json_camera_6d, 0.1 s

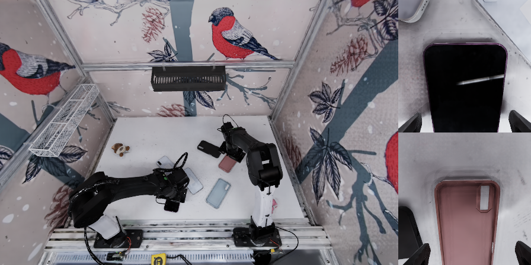R 186 139 976, 14 54 83, 80 43 -41, 93. L -128 320 859, 4 50 86, 99 11 -12, 93. Camera 883, -1 -64 -76
{"right": {"position": [0.186, 0.139, 0.976], "rotation": [0.580, -0.723, 0.374, 0.803, 0.432, -0.411], "gripper": 0.093}, "left": {"position": [-0.128, 0.320, 0.859], "rotation": [0.156, -0.856, 0.492, 0.987, 0.112, -0.117], "gripper": 0.093}}

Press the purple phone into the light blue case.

{"right": {"position": [0.185, 0.132, 0.977], "rotation": [0.579, -0.724, 0.376, 0.809, 0.449, -0.380], "gripper": 0.093}, "left": {"position": [-0.127, 0.322, 0.863], "rotation": [0.161, -0.859, 0.487, 0.985, 0.113, -0.127], "gripper": 0.093}}
